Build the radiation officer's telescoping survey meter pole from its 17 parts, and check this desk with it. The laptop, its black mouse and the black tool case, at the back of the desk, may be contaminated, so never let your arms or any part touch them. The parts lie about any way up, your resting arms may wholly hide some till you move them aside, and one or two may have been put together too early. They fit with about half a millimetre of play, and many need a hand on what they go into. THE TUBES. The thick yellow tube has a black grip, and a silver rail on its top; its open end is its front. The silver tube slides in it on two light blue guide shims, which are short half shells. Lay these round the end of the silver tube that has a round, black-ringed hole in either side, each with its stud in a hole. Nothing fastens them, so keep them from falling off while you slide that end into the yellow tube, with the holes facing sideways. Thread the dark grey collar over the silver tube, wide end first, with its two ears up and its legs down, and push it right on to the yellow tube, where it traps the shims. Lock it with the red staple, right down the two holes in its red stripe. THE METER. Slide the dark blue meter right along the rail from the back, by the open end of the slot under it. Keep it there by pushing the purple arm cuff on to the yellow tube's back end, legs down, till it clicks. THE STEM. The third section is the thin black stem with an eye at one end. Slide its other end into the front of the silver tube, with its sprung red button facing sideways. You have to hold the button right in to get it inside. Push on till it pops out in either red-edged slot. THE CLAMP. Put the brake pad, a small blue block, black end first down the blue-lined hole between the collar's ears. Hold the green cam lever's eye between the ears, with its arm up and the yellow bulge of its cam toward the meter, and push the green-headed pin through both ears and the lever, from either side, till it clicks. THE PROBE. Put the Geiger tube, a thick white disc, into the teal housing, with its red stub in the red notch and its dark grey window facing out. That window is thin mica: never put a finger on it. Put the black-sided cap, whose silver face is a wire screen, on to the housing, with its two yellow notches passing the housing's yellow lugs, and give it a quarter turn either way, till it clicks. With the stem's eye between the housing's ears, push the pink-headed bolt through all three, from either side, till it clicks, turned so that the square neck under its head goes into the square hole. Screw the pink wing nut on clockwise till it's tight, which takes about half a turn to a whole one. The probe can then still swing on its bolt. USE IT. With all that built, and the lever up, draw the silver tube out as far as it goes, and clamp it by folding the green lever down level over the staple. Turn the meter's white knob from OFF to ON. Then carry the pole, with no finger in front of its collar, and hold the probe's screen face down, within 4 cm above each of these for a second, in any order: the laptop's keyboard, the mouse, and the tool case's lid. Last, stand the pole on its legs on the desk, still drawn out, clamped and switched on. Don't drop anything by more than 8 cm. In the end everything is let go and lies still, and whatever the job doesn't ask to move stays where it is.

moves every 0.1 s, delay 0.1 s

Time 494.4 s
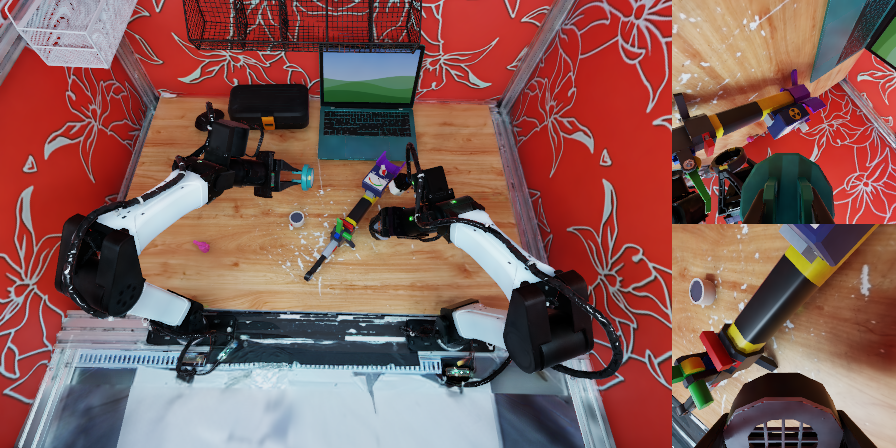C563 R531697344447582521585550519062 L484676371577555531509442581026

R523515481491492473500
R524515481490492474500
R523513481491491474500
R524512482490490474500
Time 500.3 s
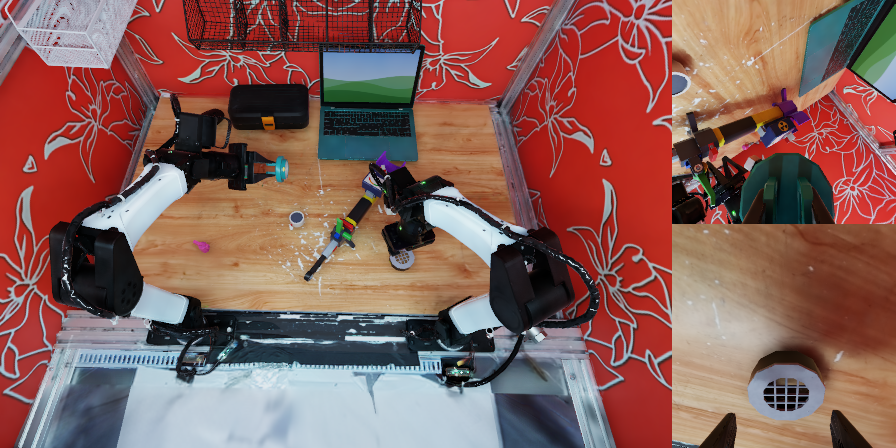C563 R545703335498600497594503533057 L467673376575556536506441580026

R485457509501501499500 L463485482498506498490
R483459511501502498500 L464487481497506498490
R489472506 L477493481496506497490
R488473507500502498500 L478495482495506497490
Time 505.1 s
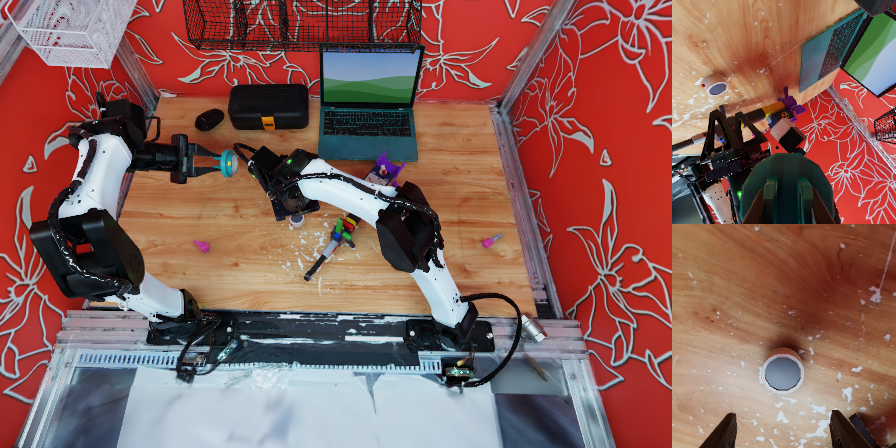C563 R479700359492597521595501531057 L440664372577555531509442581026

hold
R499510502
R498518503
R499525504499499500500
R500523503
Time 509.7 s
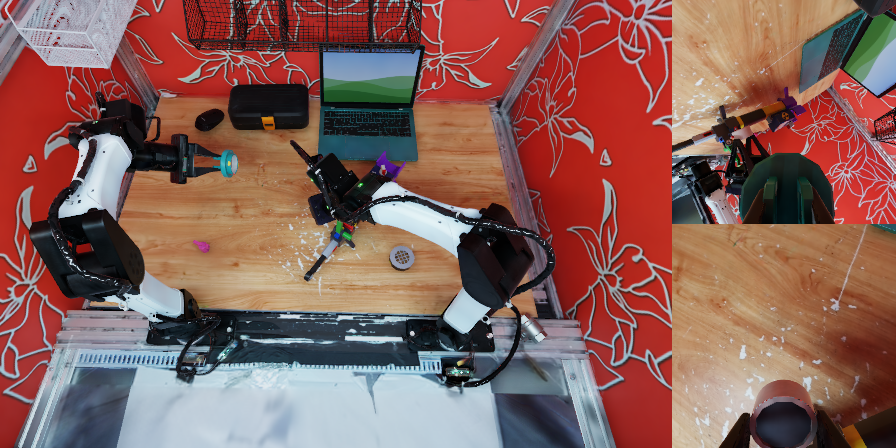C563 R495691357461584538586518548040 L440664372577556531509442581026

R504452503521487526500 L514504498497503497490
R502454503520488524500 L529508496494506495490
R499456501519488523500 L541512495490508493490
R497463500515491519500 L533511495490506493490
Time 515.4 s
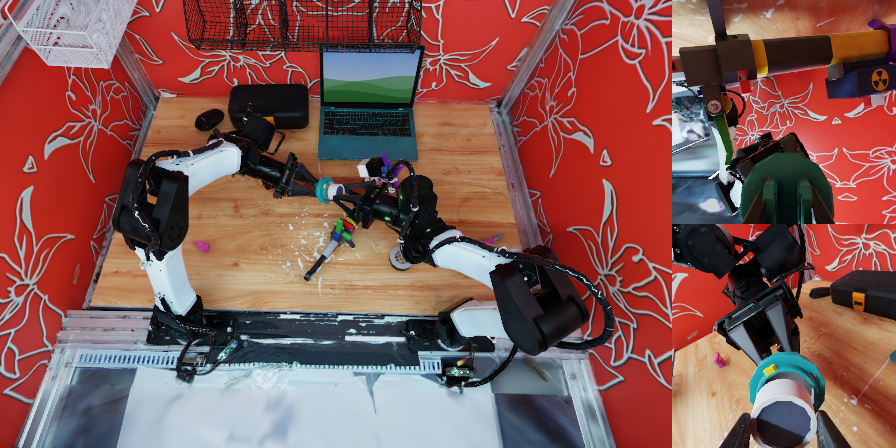C563 R503675359413519544548530582040 L497679362592531476531478592026

R500502502
R500502502
R500503502
R500503502
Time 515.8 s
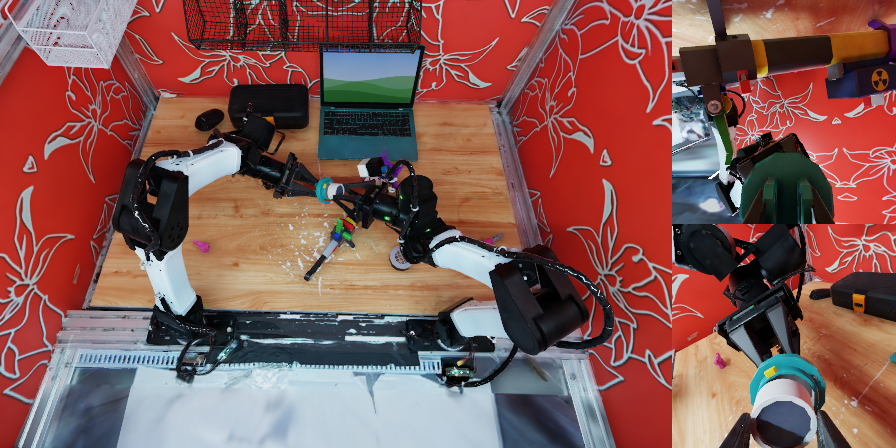C563 R503675359413519545548529582040 L497679362592531476531478592026

R500502501
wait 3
R502500499
R503500499
R502501500
R500502500
hold
hold
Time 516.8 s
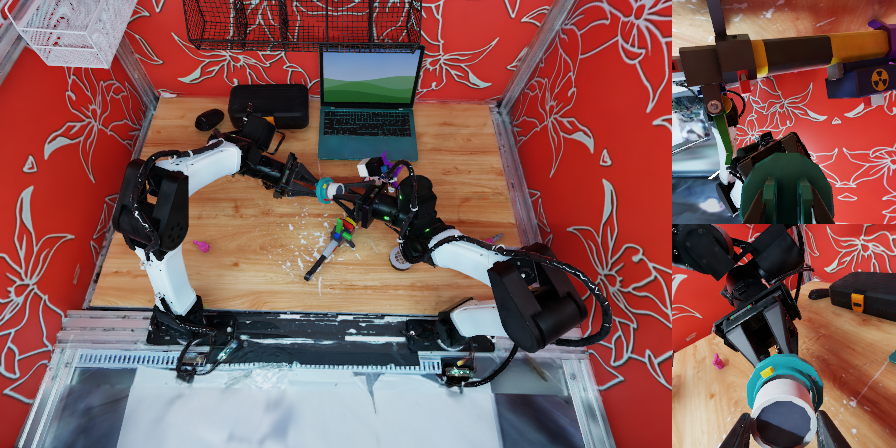C563 R503675360413519545549529582040 L497679362592531476531478592026

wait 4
R502501500
R504500499500500501500
R502501500
R499502500
hold
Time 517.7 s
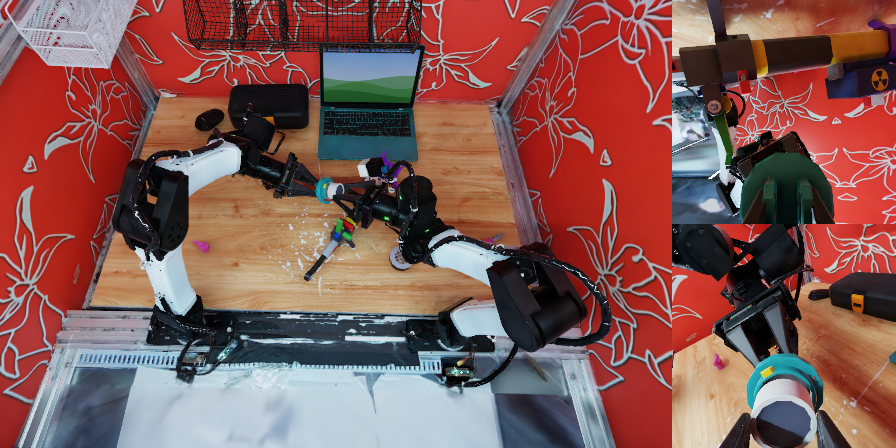C563 R503675360413518545549529582040 L497679362592531476531478592026

hold
hold
hold
hold
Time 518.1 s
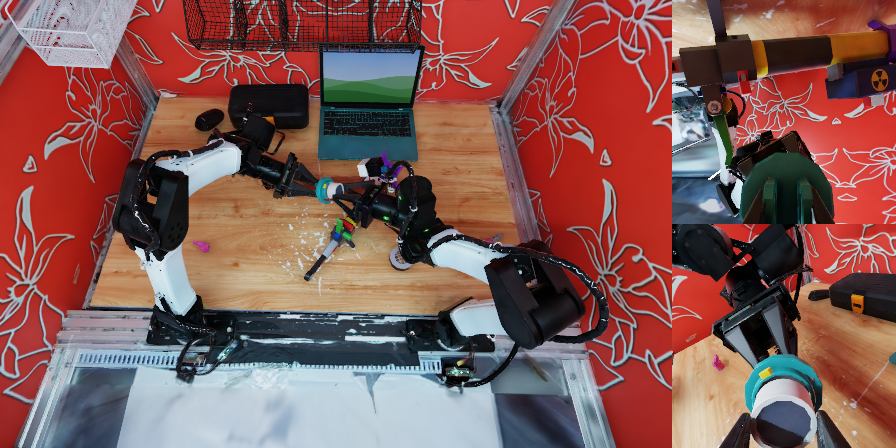C563 R503675360413518545549530582040 L497679362592531476531478592026

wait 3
R499501500
hold
R499501500
R498501501
R498501500500499500500
R497501500
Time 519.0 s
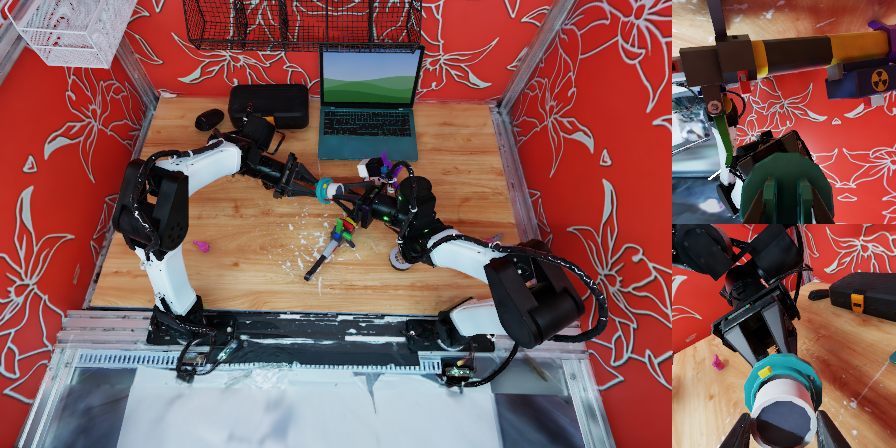C563 R503676360413518545549530582040 L497679362592531476531479592026

R497500500
R496500501
R496500501
R496500500
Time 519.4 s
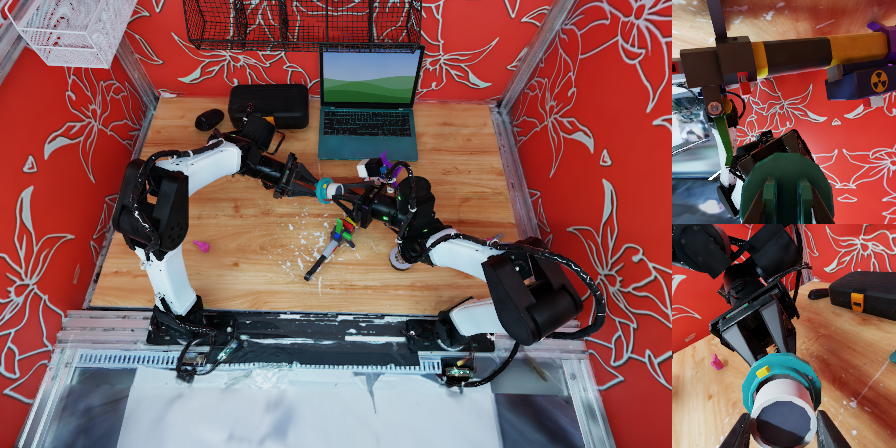C563 R503676360413518545549530582040 L496679362592532476531479593026

R495500500
R495500500
R496499500
R497499500
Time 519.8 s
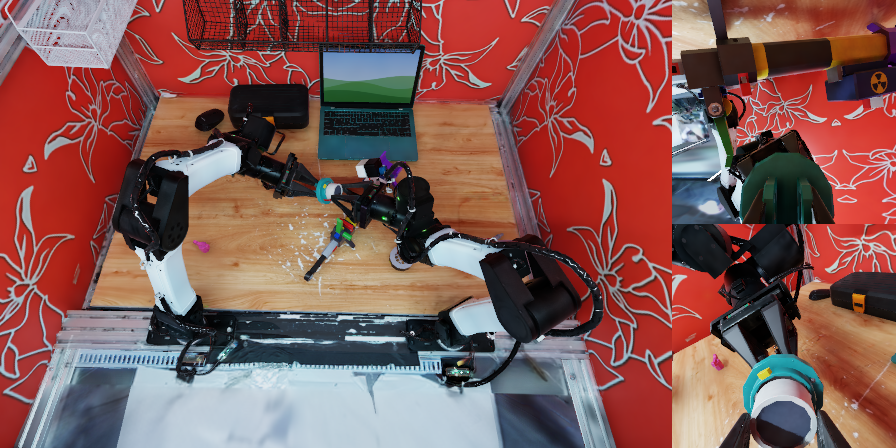C563 R502677361412518545548530582040 L496680362592532476531479593026

R497499500
R497499500
R497499500
R498499500
hold
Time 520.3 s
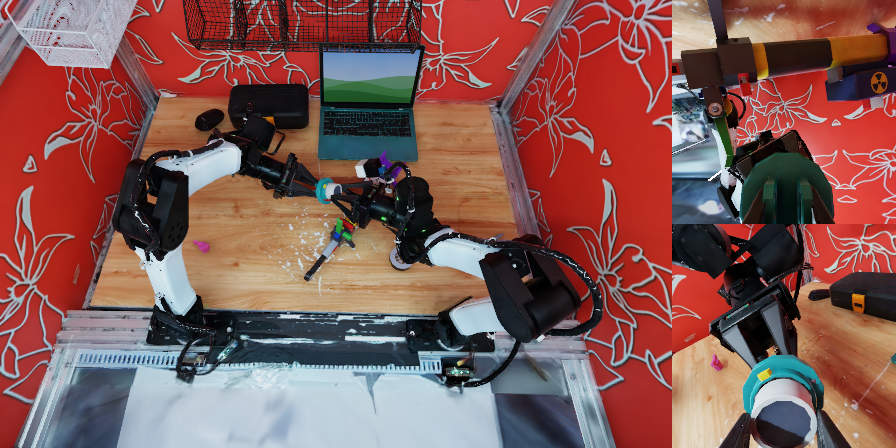C563 R502677361413518545549530582040 L496680362592532476531479593026

hold
hold
hold
hold
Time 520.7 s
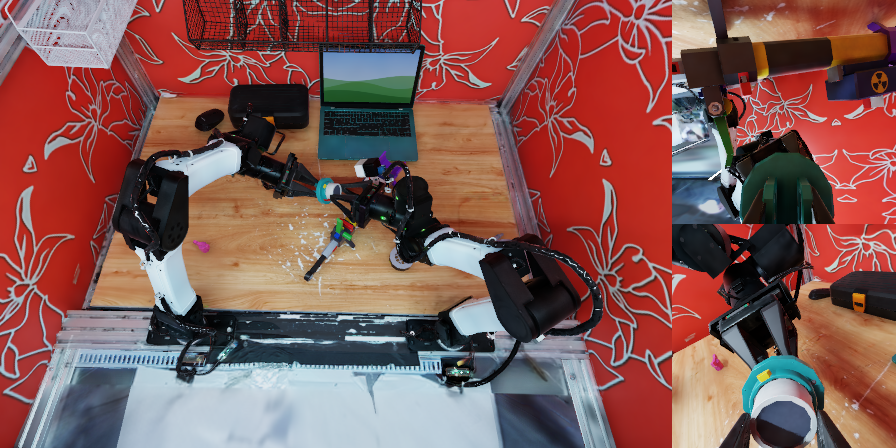C563 R502677361413518545549530582040 L496679362592532476531479593026

R498500501
R495501502
R495502502 L501499499
R496502502
R497502501500500500500 L502498499500501499490
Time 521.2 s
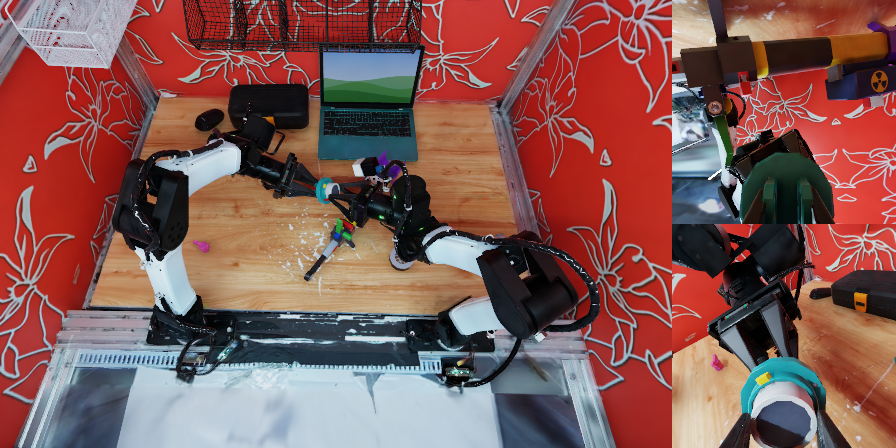C563 R501677361412518544548530582040 L496679362592532476531479593026

R496503500 L502498498
R496502500 L502497498
R497502500 L503497498
R497501500 L503496498
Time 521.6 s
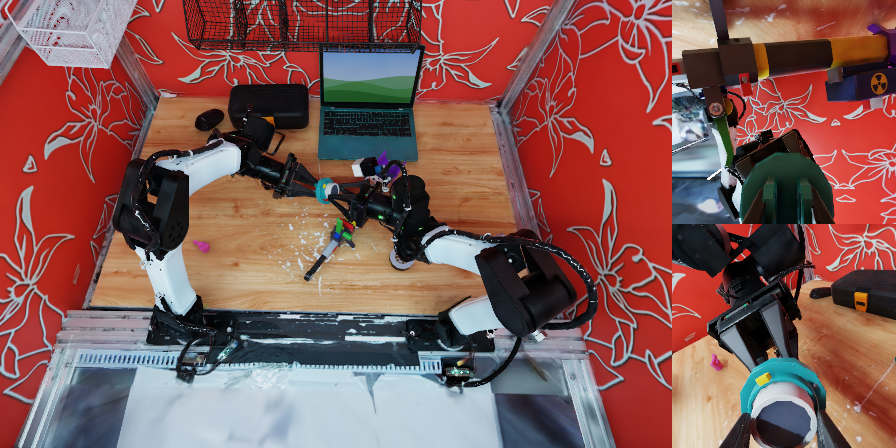C563 R500677361412519544548530582040 L496680362592532476531480593026

R498501500 L503496499
R498501500 L503496499
L503496499
L503496499
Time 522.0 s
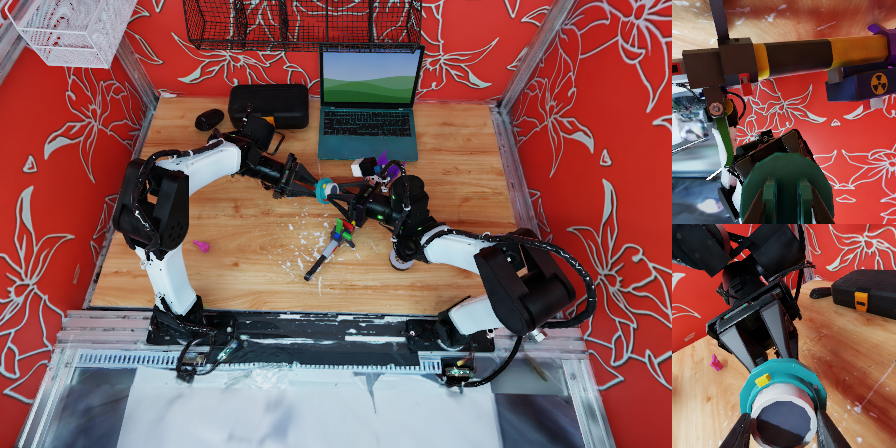C563 R500678361412519544548530582040 L496680362592532476531480593026

L502496499
L502497498
L502498498
L501498498
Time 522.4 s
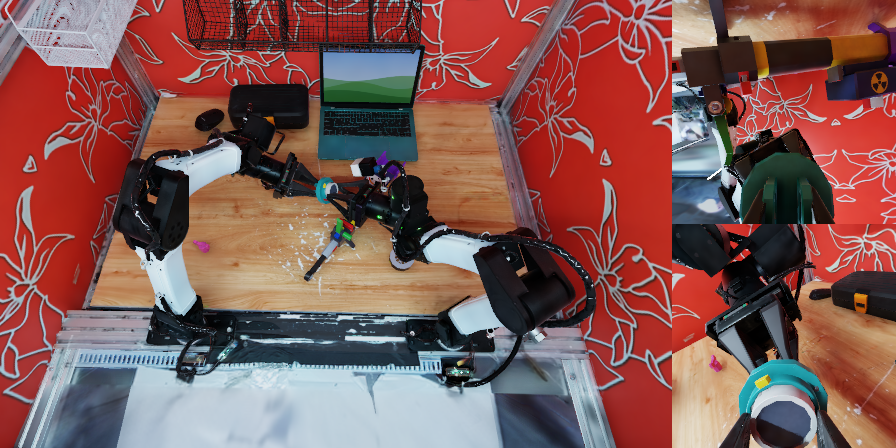C563 R500677362412518545548530582040 L496679362592532476531480593026

L501498498
L501498498
L501498498
L501498498
L501498498
L501498499
L501498499
L501498499
L501498499
R500501499499500500531 L501499499
R500501499499500500531 L501498499
R501501500499500500518
R503498503 L494505506500497503490
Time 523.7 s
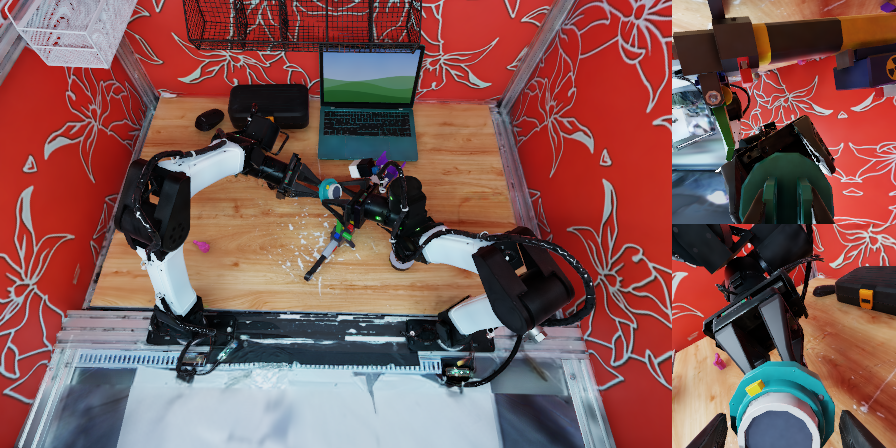C563 R499678360412519543547532583069 L499677359592528472535478591026

R504497503 L490508510500495504490
R503497503 L490508509500495504490
R516495496502501499500 L492508507500496504490
R529493489502500498500 L496508504500497504490
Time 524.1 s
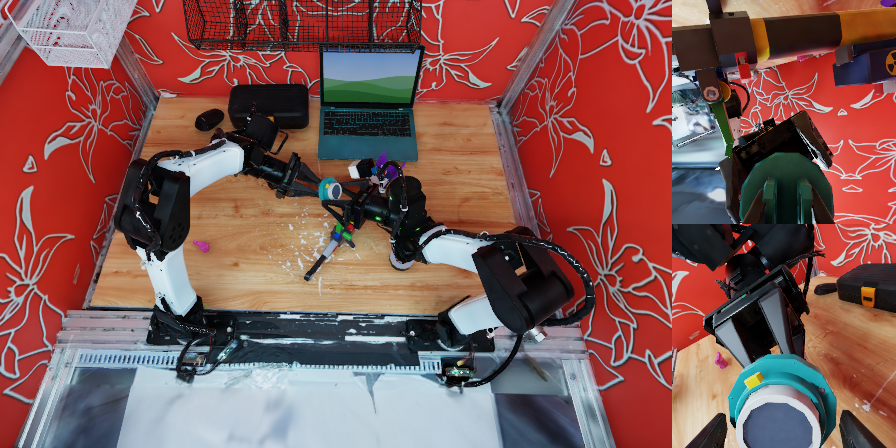C563 R499679360412519543547532582069 L498677361592527473533477592026

R530494487502500498500 L498508501500498504490
R528504481501496491507 L499507500500499503490
R524518479497492483507 L499505499
R525527478494490477500 L500502499
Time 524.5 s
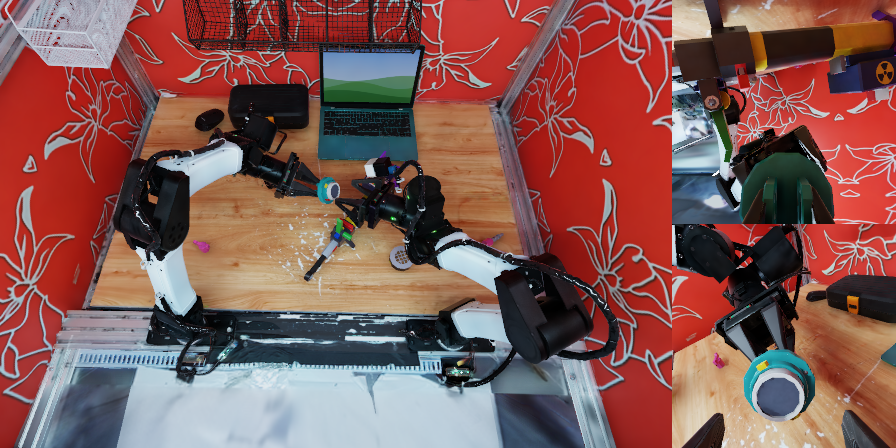C563 R508674358413520545549528582074 L497678362592530475532477592026

R523527479494488474500 L500501499
R520526479494487474500
R520528477494487473500
R522529475493487473500
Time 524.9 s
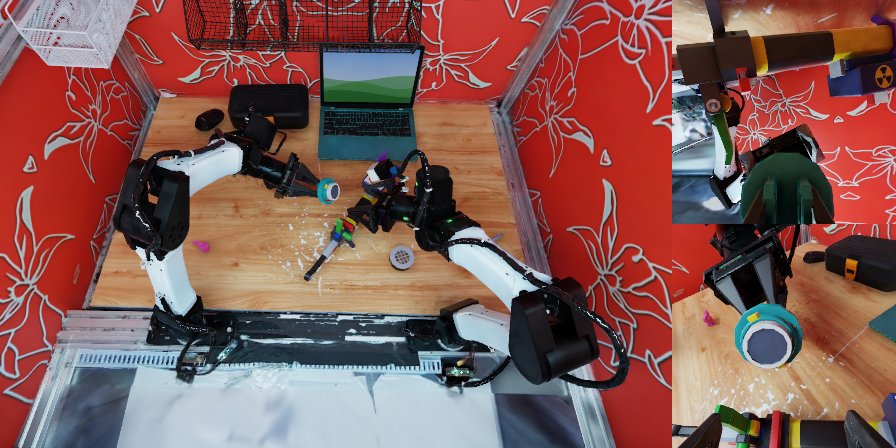C563 R515679356417542538549521585076 L497679362592531475532478592026

R523528474493487473500
R524527477494488473500
R525529477493489473500
R527530477492489472500
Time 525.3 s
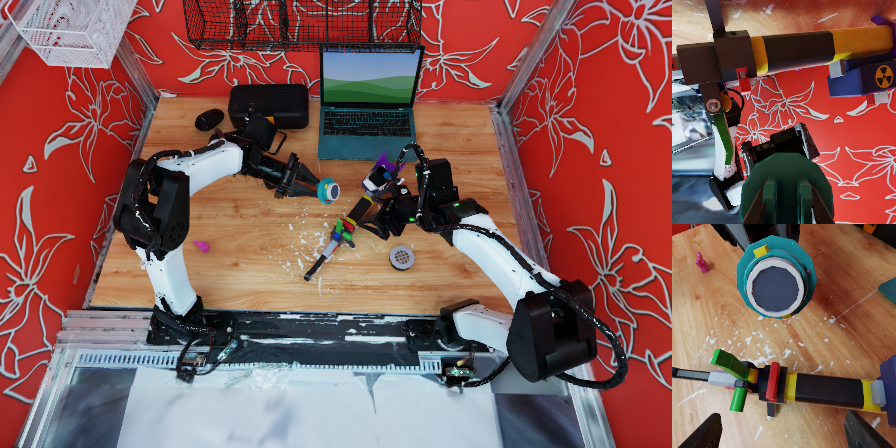C563 R521684351427563527544513589076 L497679362592531475532478592026

R528528478493489472500
R528525479493489473500
R527524479494489473500
R527523478493489473500
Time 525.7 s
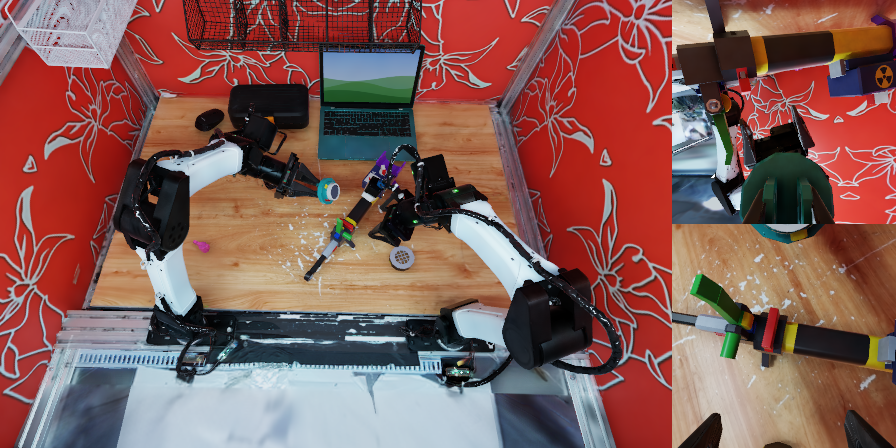C563 R529690347444581518540508592076 L497679362592531475532478592026

R527522478493489473500
R527521478493489473500
R527520479493489473500
R521514483495492480500
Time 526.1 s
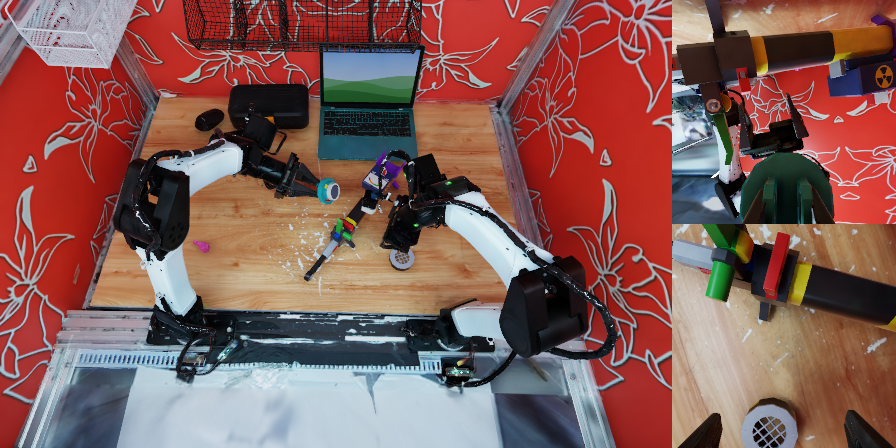C563 R536695343464593509533503594076 L497679362592531475532478592026

R520512484495492482500
R519511485495493483500
R517511485495492483500
R513508487495494487500
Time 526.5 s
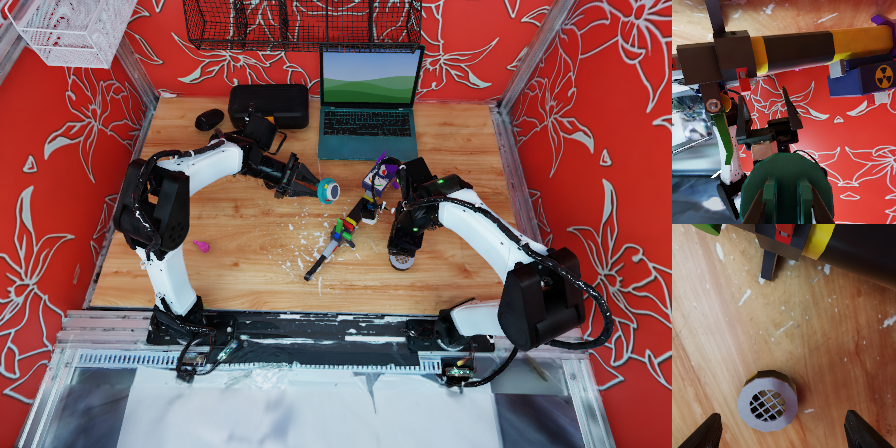C563 R541699341481598505527500596076 L497679362592531475532478592026

R513506488495495489500
R512505489496495490500
R511506488495495490500
R511506487495495489500
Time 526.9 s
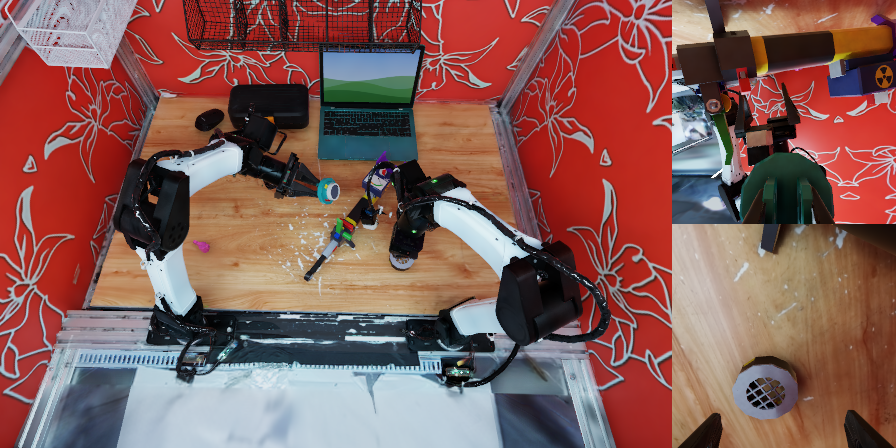C563 R544700340490599503524499597076 L497679362592531475532478592026

R512507487495495489500
R511505488495495490500
R509504489495496493500
R507503489495497495500
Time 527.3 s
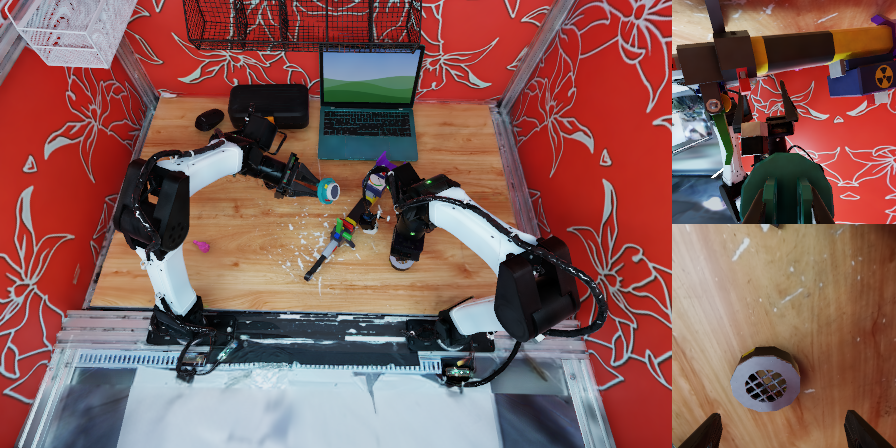C563 R546702339498600502521498598076 L497679362592531475532478592026

R505501490495497497500
R504501490496497497500
R504501490495497497500
R503501491496498498500
